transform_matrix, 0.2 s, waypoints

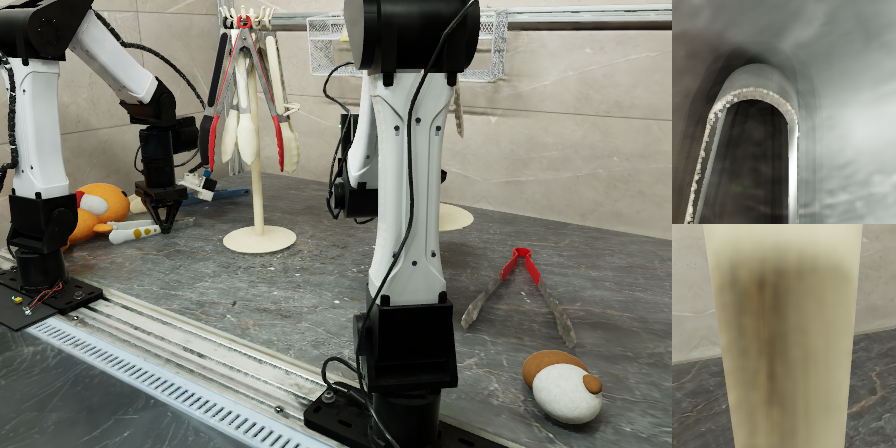R 388 -172 164, 96 -27 -8, -27 -96 0, 17. L 265 341 13, -2 1 -100, -29 -96 0, 4. Camera -374 -458 372, 80 49 -34, 53 -85 0
right matrix: 0.073 -0.269 0.960 0.388 -0.023 -0.963 -0.268 -0.172 0.997 -0.002 -0.077 0.164; gripper: 0.017
left matrix: 0.957 -0.288 -0.021 0.265 -0.288 -0.958 0.007 0.341 -0.022 -0.001 -1.000 0.013; gripper: 0.004

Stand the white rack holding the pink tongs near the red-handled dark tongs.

right matrix: -0.048 -0.305 0.951 0.376 -0.128 -0.942 -0.309 -0.179 0.991 -0.137 0.006 0.189; gripper: 0.000
left matrix: 0.953 -0.303 -0.014 0.264 -0.303 -0.953 0.001 0.340 -0.014 0.003 -1.000 0.009; gripper: 0.000
